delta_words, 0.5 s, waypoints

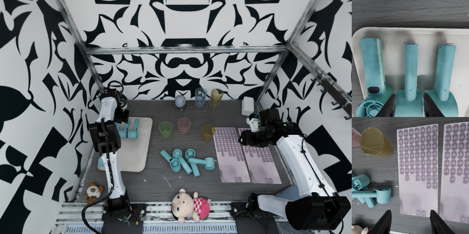R 340 678 390, -19 91 36, 98 19 1, 50. L -328 807 603, 2 99 12, 100 -2 -4, 36. Camera 887, 0 78 62, 100 0 0

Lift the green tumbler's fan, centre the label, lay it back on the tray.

R right 0 tipaway 0 open 1 L right 2 down 23 away 6 tipaway 1 cw 1 open 1
